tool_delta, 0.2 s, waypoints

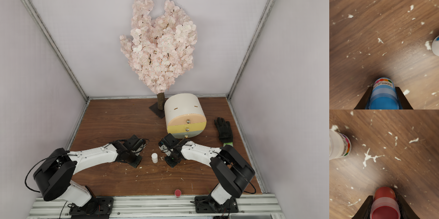R 19 865 339, -19 97 15, 71 3 70, 32. L -184 863 339, 13 97 20, 85 -1 -53, 32. Camera 890, -2 77 64, 100 3 0

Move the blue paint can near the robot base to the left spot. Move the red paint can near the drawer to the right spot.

R503501504497501501496 L500500505501500500496
